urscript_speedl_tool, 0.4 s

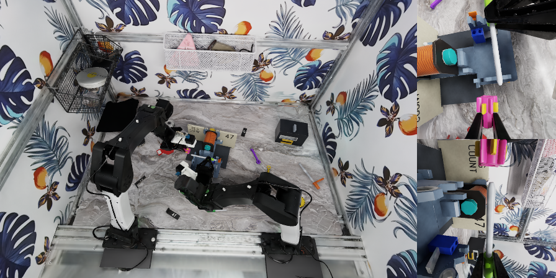R 16 792 433, 22 15 96, 3 -99 15, 10. L -92 788 486, 52 85 -7, -33 13 -93, 11. Camera 936, 2 83 56, 100 -2 0

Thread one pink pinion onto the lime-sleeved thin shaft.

speedl(in_tool([0.000, 0.000, 0.000, 0.00, 0.00, 0.00]), a=5) # right
rq_move(255) # right
speedl(in_tool([0.007, 0.010, -0.001, 0.07, 0.00, -0.08]), a=5) # left
rq_move(255) # left
